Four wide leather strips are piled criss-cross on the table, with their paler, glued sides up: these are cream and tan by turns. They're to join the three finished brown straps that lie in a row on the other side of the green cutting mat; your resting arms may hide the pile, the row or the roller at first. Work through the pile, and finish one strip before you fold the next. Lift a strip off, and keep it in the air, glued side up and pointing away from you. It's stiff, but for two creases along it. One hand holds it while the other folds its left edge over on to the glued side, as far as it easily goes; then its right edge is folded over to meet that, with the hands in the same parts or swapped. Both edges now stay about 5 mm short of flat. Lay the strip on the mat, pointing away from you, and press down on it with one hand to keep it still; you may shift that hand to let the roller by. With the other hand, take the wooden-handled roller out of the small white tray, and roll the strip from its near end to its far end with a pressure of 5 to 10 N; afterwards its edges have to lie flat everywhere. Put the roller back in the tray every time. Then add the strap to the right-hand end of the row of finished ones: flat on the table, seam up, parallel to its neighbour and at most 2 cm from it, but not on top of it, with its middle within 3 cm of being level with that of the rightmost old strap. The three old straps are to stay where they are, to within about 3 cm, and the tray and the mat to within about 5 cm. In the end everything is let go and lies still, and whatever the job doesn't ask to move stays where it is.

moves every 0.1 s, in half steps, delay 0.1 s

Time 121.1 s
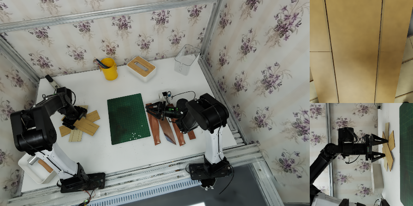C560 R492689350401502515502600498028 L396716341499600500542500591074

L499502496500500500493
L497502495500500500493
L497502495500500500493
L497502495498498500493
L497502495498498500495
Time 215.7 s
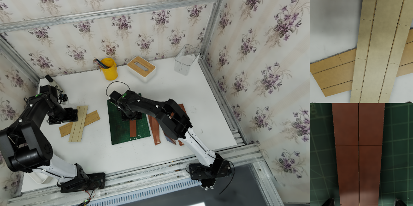C560 R473716349500599512599499511057 L389701340494600508599505512084

L529518507482520488500
L522510493486512491500
L516506483488508491500
L513504487490506492500
L513506489492504492500
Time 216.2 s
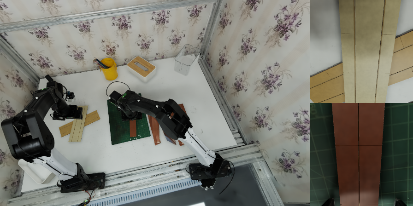C560 R473716349500599512599499511057 L391703342497600504600503505087

L513506489491504494500
L511506488493502494500
L508504492495502497500
L505500497
hold
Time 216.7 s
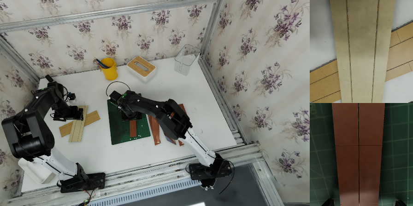C560 R473716349500599512599499511057 L393703341499600500600501503087

hold
hold
R500502500500500500495
R500502500500500500495
R502502500500500500492
